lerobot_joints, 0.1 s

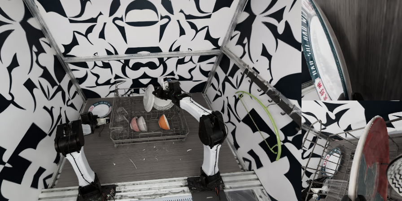R joints 18 113 95 -8 -28 36, 529 -61 242, 62 68 -39, 29 -66 -70, 4. L joints 16 118 57 26 11 98, 502 399 23, 81 0 -58, -58 0 -81, 4. Camera -125 10 862, 68 -5 -73, -8 -100 -1
{"right_j1.pos": 17.8, "right_j2.pos": 113.2, "right_j3.pos": 94.9, "right_j4.pos": -7.8, "right_j5.pos": -28.4, "right_j6.pos": 35.8, "right_grip.pos": 4, "left_j1.pos": 16.3, "left_j2.pos": 117.6, "left_j3.pos": 57.4, "left_j4.pos": 26.2, "left_j5.pos": 11.3, "left_j6.pos": 97.6, "left_grip.pos": 5}

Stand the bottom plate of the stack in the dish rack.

{"right_j1.pos": 18.3, "right_j2.pos": 111.4, "right_j3.pos": 92.0, "right_j4.pos": -6.0, "right_j5.pos": -28.4, "right_j6.pos": 33.0, "right_grip.pos": 0, "left_j1.pos": 16.3, "left_j2.pos": 117.6, "left_j3.pos": 57.4, "left_j4.pos": 26.2, "left_j5.pos": 11.3, "left_j6.pos": 97.6, "left_grip.pos": 0}
